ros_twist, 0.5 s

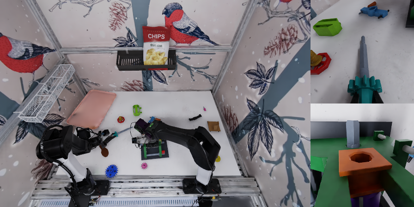R 238 -35 83, 25 3 -97, 96 10 25, 32. L 306 233 31, 54 -75 -39, -84 -47 -26, 17. Camera -127 -58 881, 64 0 -77, -1 -100 -1

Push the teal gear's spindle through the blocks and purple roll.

right_twist: {linear: {x: 0.000, y: 0.000, z: 0.000}, angular: {x: 0.00, y: 0.00, z: 0.00}}
right_gripper: {position: 0.000}
left_twist: {linear: {x: -0.028, y: -0.010, z: 0.039}, angular: {x: -0.03, y: 0.31, z: -0.15}}
left_gripper: {position: 0.000}
